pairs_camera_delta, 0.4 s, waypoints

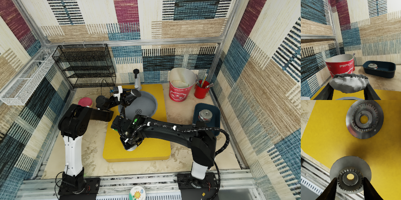R -105 224 746, -22 50 84, 83 -36 43, 41. L -93 -38 840, 93 -37 -7, 29 82 -49, 45. Camera 853, -2 -64 -77

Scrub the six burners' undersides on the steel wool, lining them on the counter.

R: position x=-21 y=+25 z=+35 rotation rx=+4.0 ry=+4.5 rz=-0.1 grip=-13 | L: position x=+0 y=+0 z=+0 rotation rx=-0.2 ry=-0.1 rz=-0.3 grip=-5
